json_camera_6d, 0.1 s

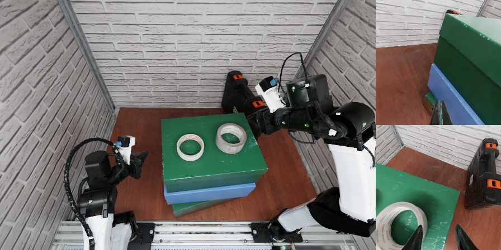R 221 -28 573, -37 -10 93, 88 -36 31, 44. L -165 112 672, 53 -39 76, 85 21 -49, 0. Camera 883, 1 -63 -78
{"right": {"position": [0.221, -0.028, 0.573], "rotation": [-0.304, -0.927, -0.219, 0.880, -0.362, 0.309], "gripper": 0.044}, "left": {"position": [-0.165, 0.112, 0.672], "rotation": [-0.030, -0.898, -0.440, 0.849, 0.209, -0.485], "gripper": 0.000}}

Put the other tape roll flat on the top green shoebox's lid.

{"right": {"position": [0.241, -0.030, 0.577], "rotation": [-0.254, -0.946, -0.201, 0.918, -0.301, 0.258], "gripper": 0.044}, "left": {"position": [-0.165, 0.112, 0.672], "rotation": [-0.031, -0.898, -0.439, 0.849, 0.208, -0.486], "gripper": 0.000}}
